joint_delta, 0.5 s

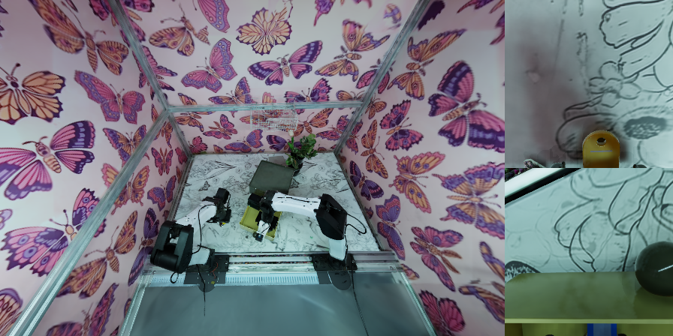R joints 60 114 85 -65 -12 -97, 145 17 52, -24 5 -97, 40 92 -5, 36. L joints -15 79 39 -44 -2 -8, 215 250 22, 12 -1 -99, -12 -99 0, 36. Camera -113 69 877, 63 1 -77, -1 -100 -3

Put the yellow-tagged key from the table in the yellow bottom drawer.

R482205324555590864513 L498501503506498503501
